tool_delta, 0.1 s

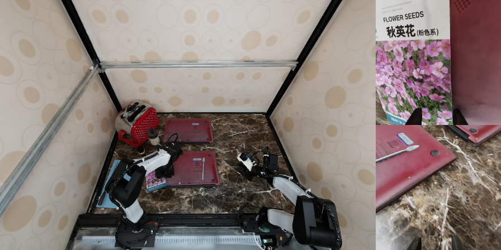R 288 835 373, -63 61 48, 61 0 79, 33. L -143 870 333, -26 97 -3, 95 26 16, 32. Camera 907, 0 77 63, 100 0 0

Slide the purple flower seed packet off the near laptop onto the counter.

R500500500500500500501 L501473516510499500500
